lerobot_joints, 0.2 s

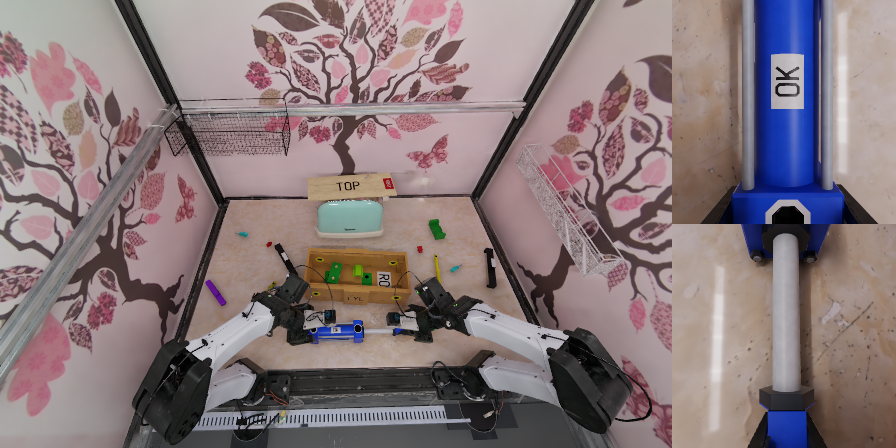R joints 33 66 25 -28 -25 -54, 146 -128 32, 5 53 -85, 100 0 5, 18. L joints -31 68 32 -40 22 55, 147 144 45, 1 -43 -90, -100 -1 0, 54. Camera -128 71 888, 64 -1 -77, -2 -100 -1
{"right_j1.pos": 32.8, "right_j2.pos": 66.4, "right_j3.pos": 24.8, "right_j4.pos": -27.7, "right_j5.pos": -25.1, "right_j6.pos": -53.6, "right_grip.pos": 20, "left_j1.pos": -31.2, "left_j2.pos": 67.8, "left_j3.pos": 32.1, "left_j4.pos": -40.2, "left_j5.pos": 21.6, "left_j6.pos": 55.1, "left_grip.pos": 59}

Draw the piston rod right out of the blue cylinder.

{"right_j1.pos": 30.1, "right_j2.pos": 67.5, "right_j3.pos": 26.2, "right_j4.pos": -32.7, "right_j5.pos": -26.0, "right_j6.pos": -56.5, "right_grip.pos": 5, "left_j1.pos": -31.2, "left_j2.pos": 68.0, "left_j3.pos": 32.3, "left_j4.pos": -41.1, "left_j5.pos": 21.2, "left_j6.pos": 55.2, "left_grip.pos": 47}
